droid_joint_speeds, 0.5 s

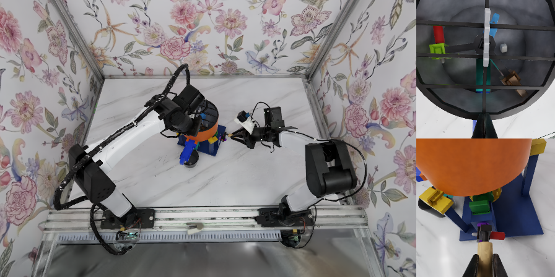R joints 10 90 43 -6 -50 -34, 312 -116 103, 24 83 -51, 91 -38 -18, 14. L joints -44 93 90 -65 -7 -22, 282 61 210, 35 -17 -92, -34 -94 4, 0. Camera -159 4 903, 50 -1 -87, -1 -100 0

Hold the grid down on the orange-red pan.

[-0.03, 0.07, 0.06, -0.01, -0.01, -0.03, 1.00, 0.00, 0.00, -0.01, 0.01, 0.00, 0.00, 1.00]
